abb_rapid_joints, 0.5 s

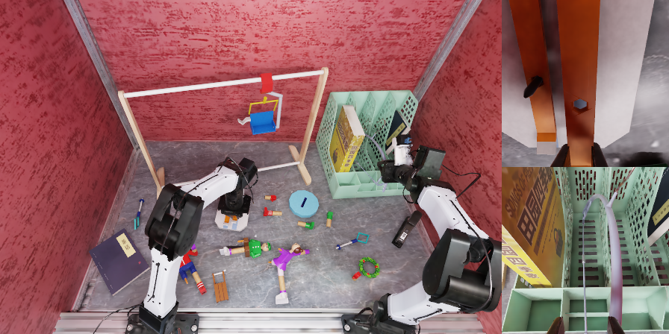R joints -17 89 66 -12 -18 -12, 450 -394 214, 83 5 -56, 6 -100 0, 30. L joints -29 119 91 -62 0 -22, 341 112 54, -1 0 -100, -14 -99 0, 17. Camera -119 73 890, 63 -1 -77, 0 -100 2
T_ROB_R: MoveAbsJ [-17.2,89.1,65.5,-12.3,-18.5,-11.6], vmax, fine, tool0;
T_ROB_R: g_MoveTo 29.6;
T_ROB_L: MoveAbsJ [-29.2,119.0,90.8,-62.2,-0.1,-21.6], vmax, fine, tool0;
T_ROB_L: g_MoveTo 16.7;

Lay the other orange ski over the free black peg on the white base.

T_ROB_R: g_MoveTo 30.1;
T_ROB_L: MoveAbsJ [-28.9,119.3,89.7,-60.4,0.3,-21.7], vmax, fine, tool0;
T_ROB_L: g_MoveTo 0.0;
